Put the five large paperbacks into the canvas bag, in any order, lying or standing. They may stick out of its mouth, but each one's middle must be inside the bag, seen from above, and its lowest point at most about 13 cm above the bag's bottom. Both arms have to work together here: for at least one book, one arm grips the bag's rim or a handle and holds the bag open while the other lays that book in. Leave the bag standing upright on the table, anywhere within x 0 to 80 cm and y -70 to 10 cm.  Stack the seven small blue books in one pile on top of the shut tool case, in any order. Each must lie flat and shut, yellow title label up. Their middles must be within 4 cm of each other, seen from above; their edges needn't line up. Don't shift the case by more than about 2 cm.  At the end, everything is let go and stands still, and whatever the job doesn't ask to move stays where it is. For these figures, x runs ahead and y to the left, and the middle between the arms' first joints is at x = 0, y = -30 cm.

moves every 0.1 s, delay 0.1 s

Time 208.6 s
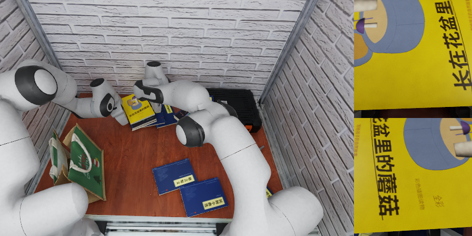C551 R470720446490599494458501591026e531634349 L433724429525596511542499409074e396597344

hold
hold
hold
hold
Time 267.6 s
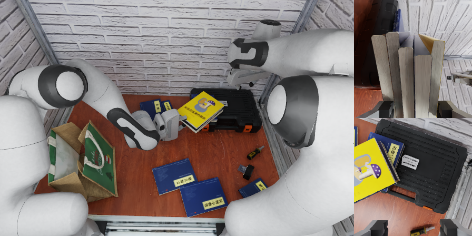C551 R582652417500600500594500534053e571562304 L519692398591501542501400500044e421591343

L506505507
L504505504
L503505503
L502505502
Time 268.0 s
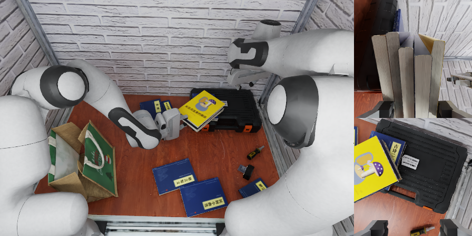C551 R582652417500600500594500534053e571562304 L520692400591500542500400500044e421592344

L501505501
L501505501
L501505501
L501505501500500500535
L501505501500500500535
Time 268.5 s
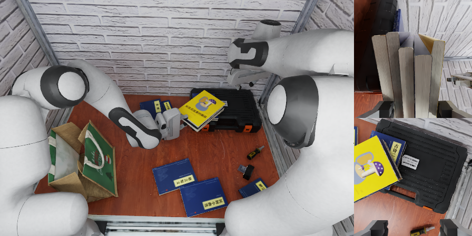C551 R582652417500600500594500534053e571562304 L520692400591500542500400500044e421592344

L501505501500500500534
L500505499500500501514
L500505497
L499504496
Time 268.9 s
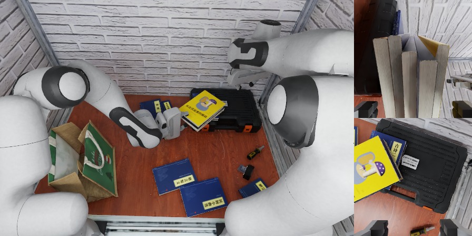C551 R582652417500600500594500534053e571562304 L520693402590499543499400500079e421593345

L498502496
L498500497
L498499497
L498498498
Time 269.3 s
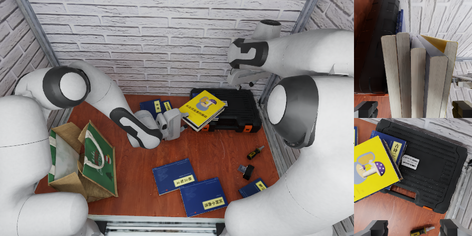C551 R582652417500600500594500534053e571562304 L521694401590500543500400501079e421594345

L498498498
L498498498
L498498498
L498498498
L498498498
L498498498
L498498498
L498498498
L498498499
L498498499
